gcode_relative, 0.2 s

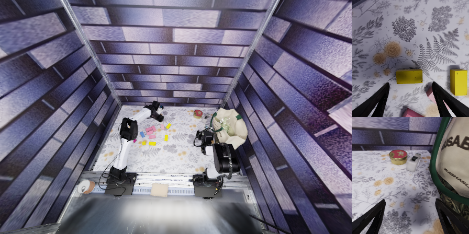R 369 -327 79, 89 -17 -43, -16 -98 7, 94. L 529 102 44, 33 -20 -92, -50 -87 1, 84. Camera -126 -69 894, 63 0 -78, 2 -100 2

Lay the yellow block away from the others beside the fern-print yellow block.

T2 G91 G1 X1.9 Y-1.0 Z-7.4 A0.0 B0.3 C0.7 S84.1
